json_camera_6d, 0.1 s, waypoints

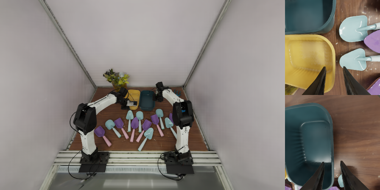R 132 53 888, -17 36 92, 98 19 11, 42. L -128 120 842, 35 47 81, -5 87 -49, 42. Camera 800, -2 -64 -77
{"right": {"position": [0.132, 0.053, 0.888], "rotation": [0.137, -0.912, 0.387, 0.976, 0.192, 0.106], "gripper": 0.042}, "left": {"position": [-0.128, 0.120, 0.842], "rotation": [0.937, -0.127, -0.327, -0.052, 0.871, -0.488], "gripper": 0.042}}

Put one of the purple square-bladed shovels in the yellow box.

{"right": {"position": [0.143, 0.088, 0.785], "rotation": [-0.007, -0.951, 0.309, 0.989, 0.039, 0.142], "gripper": 0.042}, "left": {"position": [-0.138, 0.115, 0.767], "rotation": [0.873, -0.477, -0.099, 0.386, 0.802, -0.456], "gripper": 0.043}}
